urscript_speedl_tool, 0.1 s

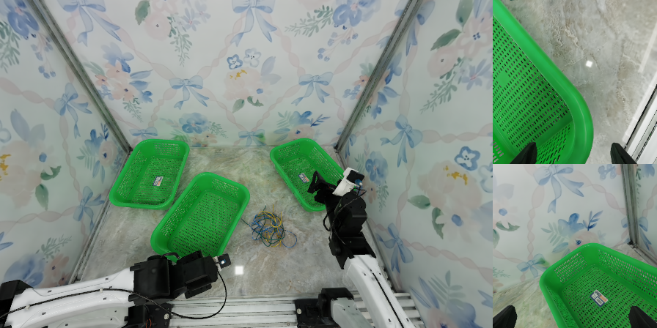R 289 575 407, 8 13 99, 93 34 -12, 93. L -121 720 158, 23 89 39, 38 29 -88, 61. Camera 848, 1 78 63, 100 -2 0

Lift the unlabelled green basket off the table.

speedl(in_tool([0.000, 0.000, 0.000, 0.00, 0.00, 0.00]), a=5) # right
rq_move(0) # right
speedl(in_tool([-0.027, 0.034, 0.102, -0.01, -0.48, 0.17]), a=5) # left
rq_move(90) # left
